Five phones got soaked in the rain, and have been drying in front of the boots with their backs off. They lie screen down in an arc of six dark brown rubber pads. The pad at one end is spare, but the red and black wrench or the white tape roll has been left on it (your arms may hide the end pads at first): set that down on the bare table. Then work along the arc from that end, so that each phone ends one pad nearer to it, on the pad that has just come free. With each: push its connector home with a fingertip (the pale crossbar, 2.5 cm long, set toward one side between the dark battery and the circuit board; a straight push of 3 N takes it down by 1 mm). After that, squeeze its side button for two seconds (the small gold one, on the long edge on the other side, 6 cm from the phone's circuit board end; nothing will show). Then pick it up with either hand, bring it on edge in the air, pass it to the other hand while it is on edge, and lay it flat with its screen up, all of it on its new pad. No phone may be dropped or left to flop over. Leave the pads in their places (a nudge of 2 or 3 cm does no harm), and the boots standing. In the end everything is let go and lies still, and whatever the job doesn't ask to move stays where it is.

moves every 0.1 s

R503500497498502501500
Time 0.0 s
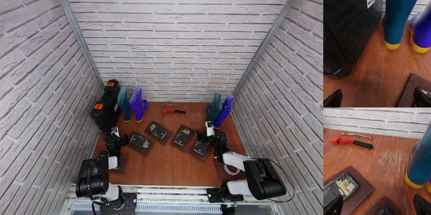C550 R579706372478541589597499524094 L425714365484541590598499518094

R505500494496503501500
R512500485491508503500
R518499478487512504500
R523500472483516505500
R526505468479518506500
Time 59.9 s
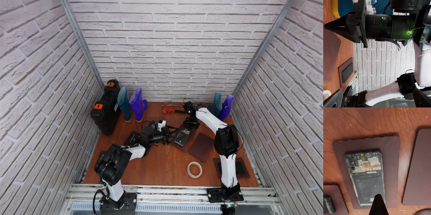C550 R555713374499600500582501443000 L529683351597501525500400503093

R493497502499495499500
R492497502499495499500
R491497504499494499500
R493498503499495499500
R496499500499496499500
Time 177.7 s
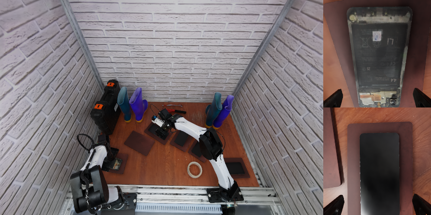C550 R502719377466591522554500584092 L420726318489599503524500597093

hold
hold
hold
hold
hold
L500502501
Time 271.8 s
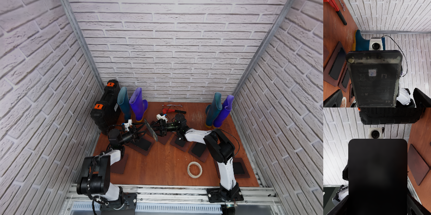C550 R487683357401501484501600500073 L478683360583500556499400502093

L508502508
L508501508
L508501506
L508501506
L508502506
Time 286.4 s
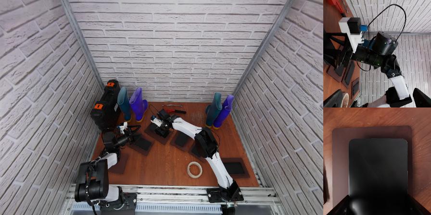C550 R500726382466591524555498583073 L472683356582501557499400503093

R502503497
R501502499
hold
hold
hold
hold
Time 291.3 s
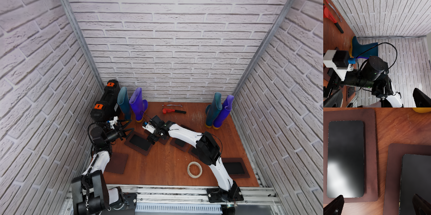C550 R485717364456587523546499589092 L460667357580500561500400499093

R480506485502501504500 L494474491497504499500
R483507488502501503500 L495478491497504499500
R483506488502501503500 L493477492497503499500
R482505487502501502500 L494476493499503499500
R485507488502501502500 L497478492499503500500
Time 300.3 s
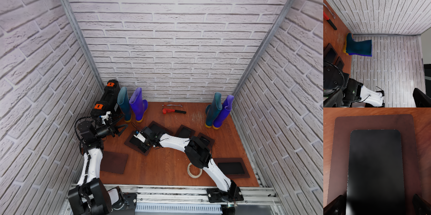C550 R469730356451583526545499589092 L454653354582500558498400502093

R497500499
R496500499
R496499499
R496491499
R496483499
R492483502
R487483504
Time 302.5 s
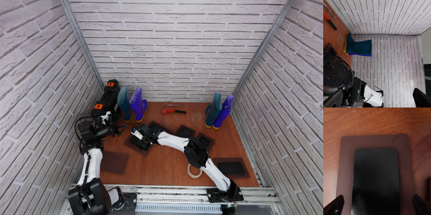C550 R464725359449582527544499590092 L454653354582500558498400502093

R499519498
R499511499
R498500501
R498497501
R498497501
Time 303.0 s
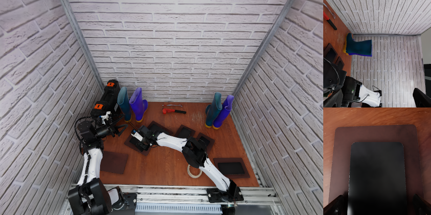C550 R464730358451583525544499590092 L454653354582500558498400502093

R499498501
hold
hold
hold
R501499501500500500467
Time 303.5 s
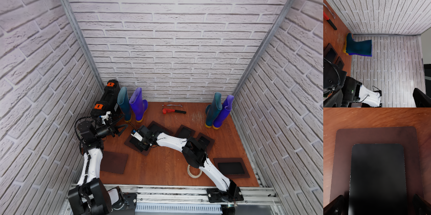C550 R464730358450583525544499590092 L454653354582500558498400502093

R501499500500500500467
R501499501500500500482
R501499501500500500487
R501499501500500500487
R501499501500500500487
R501492501
R501485501
R503471501497502504490
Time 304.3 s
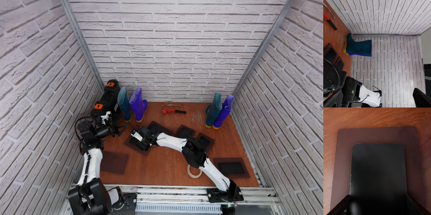C550 R464730358450583525544500590073 L454653354582500558498400502093

R506458501493504508490
R508451501488506514490
R509444499485507519490
R508441501484508522490
R504441502484507525490
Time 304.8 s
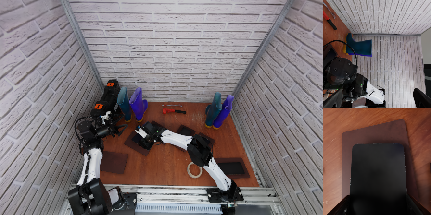C550 R469725357446583517551516585073 L454653354582500558498400502093

R500443500484506526490
R499445498483505527490
R499445497483504527490
R499444498483504528490
R499442498483503528490
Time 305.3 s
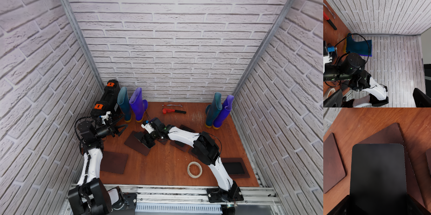C550 R474717358430571504554549568073 L454653354582500558498400502093

R500441498483502528490
R500440498484501528490
R502440497484500528490
R503440496483499527490
R504440496483498527490
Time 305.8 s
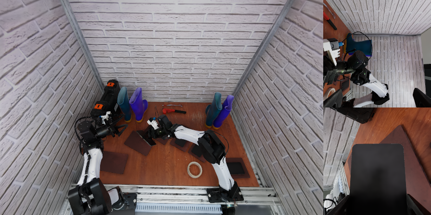C550 R477710358416553495545576547073 L454653354582500558498400502093

R505439496483497527490
R506439495484497527490
R508438494484496526490 L505507500500498500500
R509437494484495526490 L509513500500496500500
R509437494486494524490 L517525500500493500500
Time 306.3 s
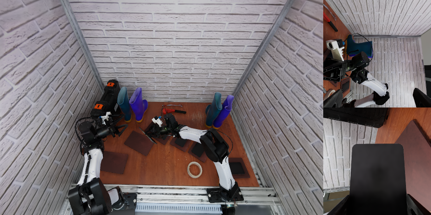C550 R481703359406531486528594521073 L454655355580500560498400502093

R510439494488493522490 L524533499499490500500
R509442493491493520490 L527533499501488501500
R509446492493493518490 L525531501502486501500
R510450492493493516490 L522531504504484501500
R511454492494493515490 L520530504504484501500
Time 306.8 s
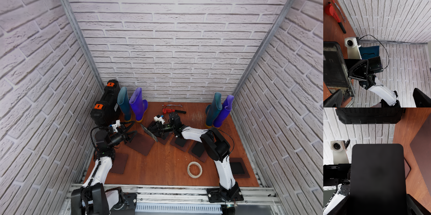C550 R483695359403514481514599503073 L465669354574503567498400506093

R509460493498495512490 L511517504504487501500
R508467494501496510490 L507511504504488501500
R506472494502496508490 L506509504505489500500
R506475494503497507490 L510515501503491500500
R506478495504497506490 L510516500502492499500
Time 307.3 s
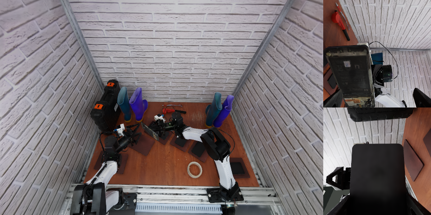C550 R484689358403505477506600496073 L471678355565502576499400504093

R506481496504498505490 L506513501501493499500
R505481497504498505490 L504510500501494499500
R505482497504498504490 L503506499501495499500
R505483497505498504490 L504507498501496499500
R505484498505499504490 L505509498500497499500
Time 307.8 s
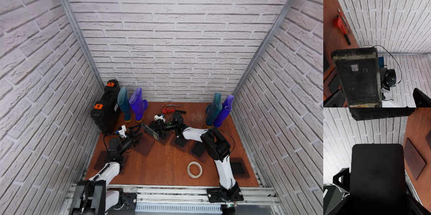C550 R485688358403503476505600494073 L473680356561501579499400502093

R504484498505499504490 L506511498499497499500
R504485498505499503490 L506512497499497499500
R503487498504499503490 L504509497
R502489498503500502490 L502507496
R501491498503500502490 L501504496
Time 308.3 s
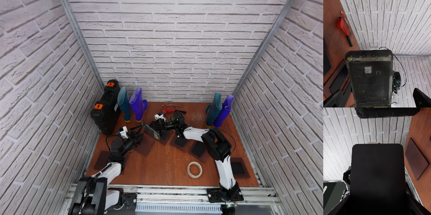C550 R486685358403501475502600498073 L474682356559502581499400502093

R500495499 L502504496
L502504495
L503505495
R499502501 L503504496
R499502500 L502501498
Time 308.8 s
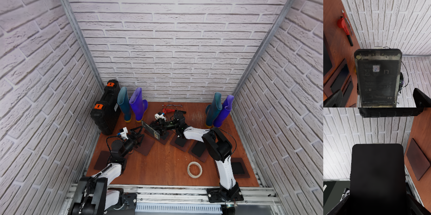C550 R486683357403501475501600499073 L474684355558502581499400503093

R499502500
R499502501
R500502501
R500502501
R500502501
R500502501
L502500501
L504500503
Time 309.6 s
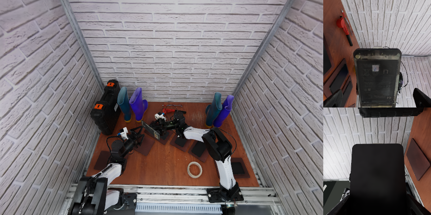C550 R486683357403501475501600499073 L475683355558501581499400503093

L509500509
L511500513
L511497515
L508491516
L506488515503499499500
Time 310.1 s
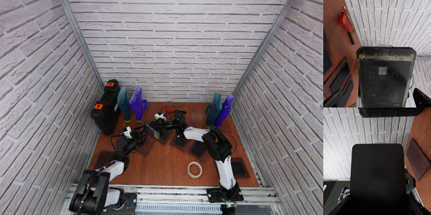C550 R486683357403501475501600499073 L479686358559504580499400505093

L505490515503499499500
L505492514
L505492513
L505492513
L504491511
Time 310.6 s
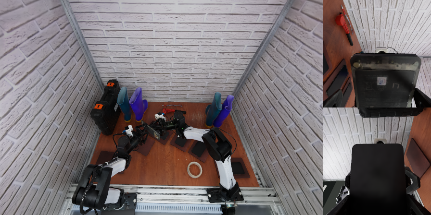C550 R486684357403501475501600499073 L481686361559503581499400505093

L502491509
L501492507
L500492506
L501493506
L501493506
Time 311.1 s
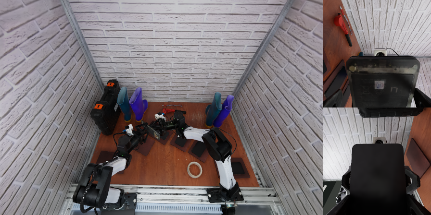C550 R486684357403501475501600499073 L481685362559502581498400504093

L501494505
L500497502
hold
hold
hold
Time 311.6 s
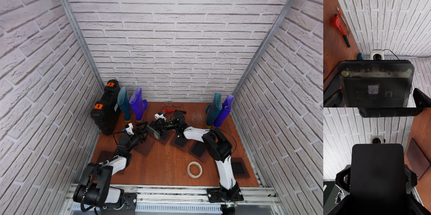C550 R486684357403501475501600499073 L481683363559501581498400503093

L500501500500500500467
L500500500500500500467
L500500500500500500482
L500499500500500500488
L500499500500500500488
L500499500500500500488
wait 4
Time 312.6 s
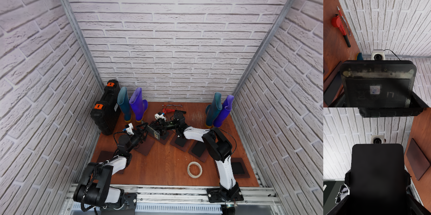C550 R486683357403501475501600499073 L481684363559502581498400503073

R500501500499500500521
R499501500499500500521
R499500500499500500516
L500496500
L500495500
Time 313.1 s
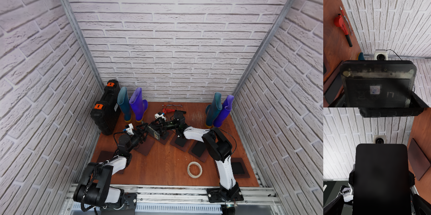C550 R486683357403501475501600499092 L481685363559503581499400505073

L500495500
R502502501 L500495500
R505501501 L500495500
R511501502 L500495500
R516502504 L500495500
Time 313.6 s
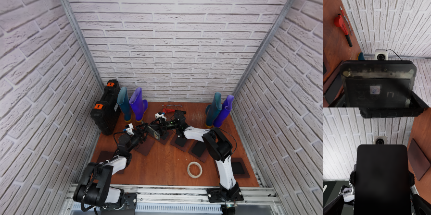C550 R487683358403500476500600499092 L481685363559503581499400505073

R517502503 L500495500
R516502500 L500496500
R513500497 L500496500
R512498495 L500496500
R512496495 L500497500
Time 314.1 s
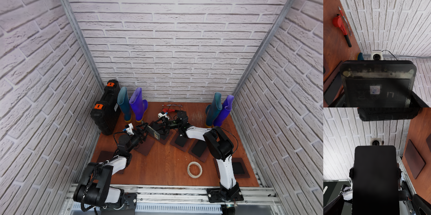C550 R491685360403501476501600498092 L481684363559502581498400504073

R513495496 L500498500
R514493497
R511491496
R508490495
R505489493
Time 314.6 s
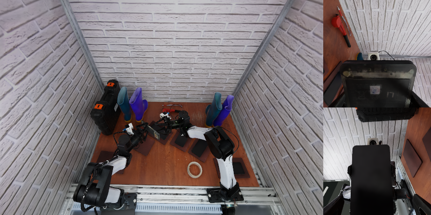C550 R494686361403501476502600497092 L481684363559502581498400503073

R504489493
R504489493
R503490495
R502495497
hold
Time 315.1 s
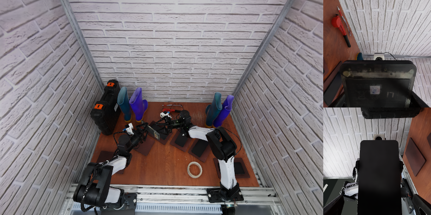C550 R495683360403500475500600499092 L481684363559502581498400503073

R501503500
R500503501
R500502501
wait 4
R497501500
R495501499
R488501497
R484501497501500500500
R482501497
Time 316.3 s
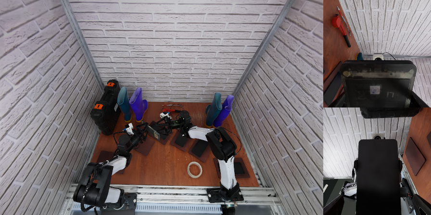C550 R494683359403500475501600499092 L481684363559502581498400503073

R480500497
R482501500
R483503502
R484505502
R484507502
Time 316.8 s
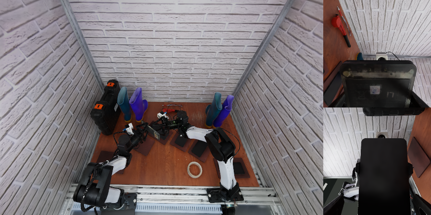C550 R490681357403500474500600500092 L481684363559502581498400503073

R483508502
R486509503
R488509503
R491509503
R492508503
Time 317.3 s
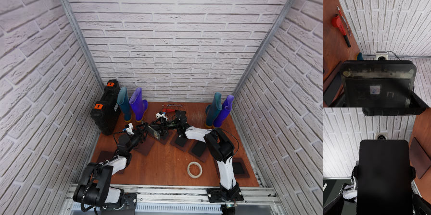C550 R488681357403500475500600500092 L481684363559502581498400503073

R492508503
R492508503
R493507502
R496505501
R498501501
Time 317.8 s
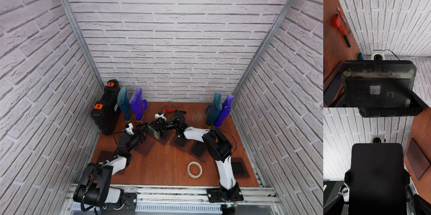C550 R486684357403501475501600499092 L481684363559502581498400503073

hold
hold
hold
hold
hold
R501501500500500500467
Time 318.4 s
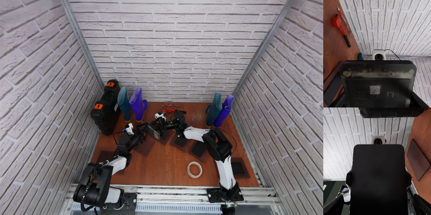C550 R486683358403501475501600500085 L481684363559502581498400503073

R501501500500500500467
R501501500500500500482
R501500500500500500487
R501500500500500500487
R501500500500500500487
R500500499
R501500500
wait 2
L500501500500500500522
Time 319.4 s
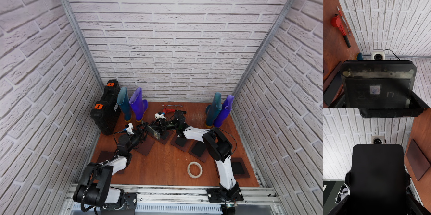C550 R486683358403501475501600500073 L481684363559501581498400503075

L500501500500500500522
L500501500500500500516
L500504499
L500506499
L500506499
L496506494
L493506489
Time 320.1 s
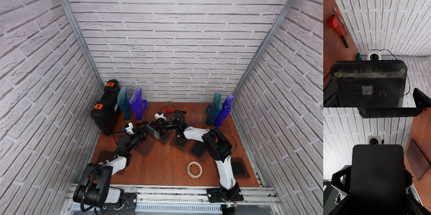C550 R486684358403501475501600499073 L481682363559499581498400501093

L480503483
L469502478
L469502481497500501500
R499500500501500500490 L470502484496502501500
R498501500503501499490 L471507486493505501500
